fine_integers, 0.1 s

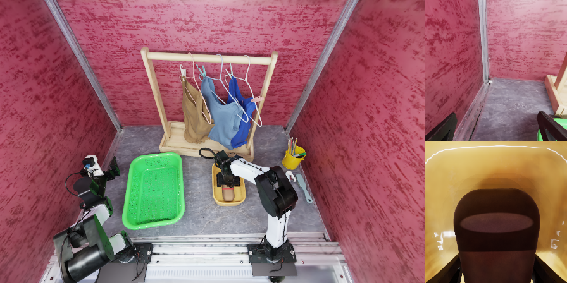R 315 -133 21, 12 -2 -99, 2 -100 2, 75. L 332 450 207, 98 21 -2, 21 -98 1, 92. Camera -120 -26 899, 64 -3 -77, 0 -100 3
31497,-13332,2092,31181,277,1808,7491,33207,44984,20717,-21324,-2311,-20955,9199

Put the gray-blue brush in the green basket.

31392,-13249,2354,31209,342,1795,7588,33213,45022,20720,-21313,-2271,-20951,9236
